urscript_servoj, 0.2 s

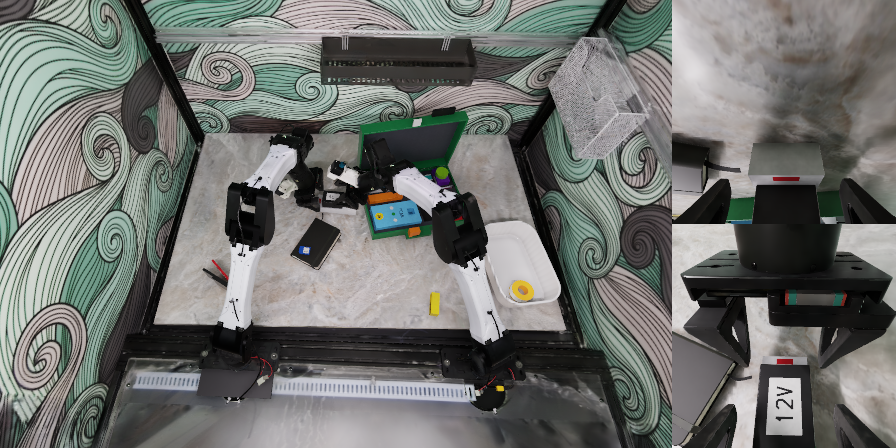R joints 28 141 115 -29 -42 -44, 464 73 74, 7 80 -60, 100 -7 1, 67. L joints -13 143 126 -71 22 -99, 468 131 39, -3 -37 -93, 100 -8 0, 74. Camera -159 45 956, 50 3 -86, 3 -100 -1
servoj([0.4859, 2.4583, 2.0072, -0.4984, -0.7388, -0.7613]) # right
rq_move(68) # right
servoj([-0.2246, 2.4929, 2.2069, -1.2305, 0.3781, -1.7292]) # left
rq_move(51) # left

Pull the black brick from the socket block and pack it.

servoj([0.4952, 2.4776, 1.9945, -0.4632, -0.7225, -0.7471]) # right
rq_move(71) # right
servoj([-0.2273, 2.5152, 2.2091, -1.2140, 0.3880, -1.7265]) # left
rq_move(49) # left
